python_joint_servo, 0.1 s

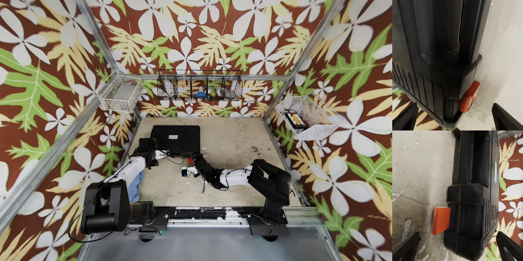R joints 60 111 49 30 22 -64, 289 81 65, 70 51 -50, 54 8 84, 93. L joints 4 80 40 -17 -2 87, 332 331 79, 54 7 -84, -83 -9 -55, 93. Camera -45 63 797, 63 0 -78, 0 -100 0
right.servo_j([1.039, 1.935, 0.854, 0.528, 0.383, -1.109])
right.gripper.move(0.093)
left.servo_j([0.070, 1.390, 0.701, -0.298, -0.036, 1.524])
left.gripper.move(0.093)

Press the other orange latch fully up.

right.servo_j([0.999, 2.000, 0.888, 0.577, 0.350, -1.131])
